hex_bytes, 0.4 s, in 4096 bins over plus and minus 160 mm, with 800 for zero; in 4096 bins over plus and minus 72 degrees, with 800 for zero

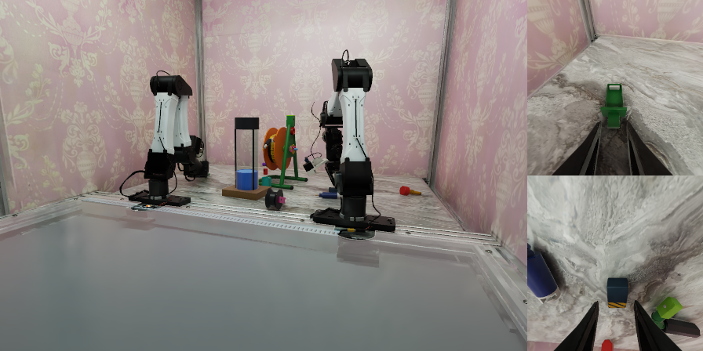R 267 239 1092, 11 99 -1, 5 1 100, 45. L -274 248 1335, 7 44 90, 100 0 -8, 33. Camera 273, 0 19 98, 100 0 0

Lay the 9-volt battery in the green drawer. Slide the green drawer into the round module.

7F77FA8787F87FE81C8687FB80B8757E78017FAA45
